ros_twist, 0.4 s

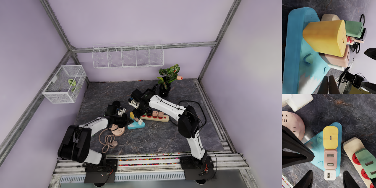R 298 63 118, 6 31 -95, 70 -69 -19, 48. L 267 111 75, 17 -79 -59, 17 -57 81, 0. Camera -111 26 876, 62 1 -78, -3 -100 -3

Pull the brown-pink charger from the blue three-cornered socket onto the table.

right_twist: {linear: {x: -0.002, y: 0.008, z: -0.046}, angular: {x: 0.00, y: -0.01, z: 0.00}}
right_gripper: {position: 0.049}
left_twist: {linear: {x: 0.013, y: 0.006, z: -0.043}, angular: {x: 0.00, y: -0.03, z: 0.01}}
left_gripper: {position: 0.000}
